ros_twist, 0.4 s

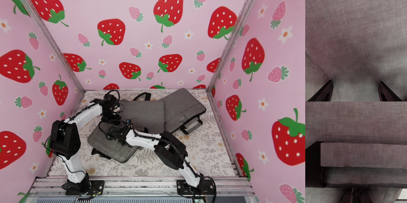R 269 75 56, 46 3 -89, 1 -100 -3, 13. L 372 196 78, 10 -4 -99, -28 -96 1, 70. Camera -92 -88 879, 63 1 -78, 0 -100 -2

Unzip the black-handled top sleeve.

right_twist: {linear: {x: -0.007, y: -0.137, z: -0.002}, angular: {x: 0.00, y: -0.02, z: 0.02}}
right_gripper: {position: 0.008}
left_twist: {linear: {x: 0.000, y: 0.000, z: 0.001}, angular: {x: 0.01, y: 0.00, z: 0.00}}
left_gripper: {position: 0.070}
